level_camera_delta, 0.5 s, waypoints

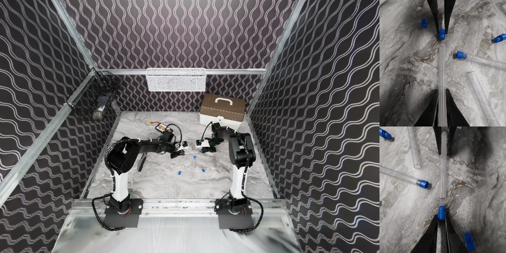R 100 870 484, -55 83 -7, -15 -1 99, 14. L -46 875 466, 70 71 9, 11 1 -99, 13. Camera 891, 0 78 63, 100 0 0

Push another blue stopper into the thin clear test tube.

R495502498499501500486 L500501498499500500487
